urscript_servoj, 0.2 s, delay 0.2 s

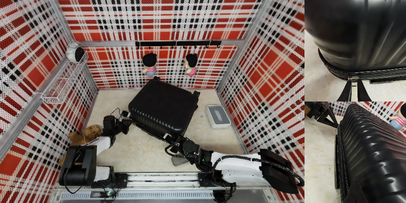R joints 66 64 17 28 28 -22, 207 -37 162, 77 57 -29, 63 -61 47, 0. L joints -1 77 22 22 32 18, 336 207 110, 70 -55 -46, -61 -79 2, 8. Camera -121 55 878, 64 0 -77, -1 -100 -1
servoj([1.1519, 1.1171, 0.2969, 0.4971, 0.4820, -0.3861]) # right
rq_move(255) # right
servoj([-0.0168, 1.3449, 0.3926, 0.3902, 0.5635, 0.3081]) # left
rq_move(232) # left

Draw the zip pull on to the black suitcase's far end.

servoj([0.9183, 0.9157, 0.2271, 0.4237, 0.2541, -0.5099]) # right
servoj([-0.1708, 1.1631, 0.2396, 0.3698, 0.2042, 0.1324]) # left
rq_move(255) # left
